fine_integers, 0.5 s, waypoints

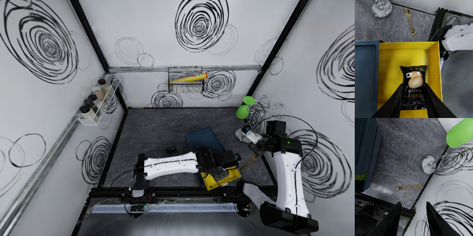R 200 -359 268, 46 -12 -88, 52 -77 38, 49. L 76 -146 241, 16 -47 -87, -95 -31 0, 42. Camera -129 73 893, 65 -1 -76, -1 -100 0
20013,-35875,26810,26549,9036,5899,4942,7563,-14618,24134,22453,-16340,6012,4183

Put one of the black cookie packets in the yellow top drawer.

20013,-35921,26830,26666,9047,5951,5002,8395,-15143,25946,22078,-16063,6766,4006
